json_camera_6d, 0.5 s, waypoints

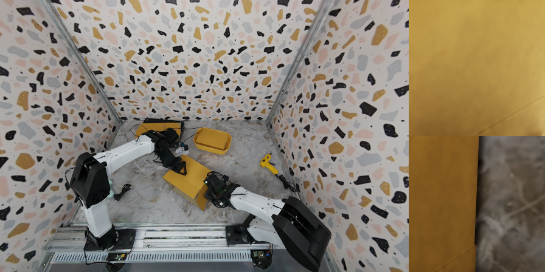R 34 321 748, -27 42 87, 81 59 -3, 0. L -127 180 730, 41 73 55, 72 11 -68, 81. Camera 791, 2 -64 -77
{"right": {"position": [0.034, 0.321, 0.748], "rotation": [0.521, -0.696, 0.494, 0.810, 0.586, -0.028], "gripper": 0.000}, "left": {"position": [-0.127, 0.180, 0.730], "rotation": [0.557, -0.677, 0.482, 0.722, 0.107, -0.684], "gripper": 0.081}}

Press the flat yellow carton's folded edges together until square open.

{"right": {"position": [0.030, 0.317, 0.747], "rotation": [0.509, -0.702, 0.498, 0.756, 0.641, 0.132], "gripper": 0.000}, "left": {"position": [-0.121, 0.172, 0.721], "rotation": [0.510, -0.700, 0.500, 0.779, 0.131, -0.613], "gripper": 0.080}}
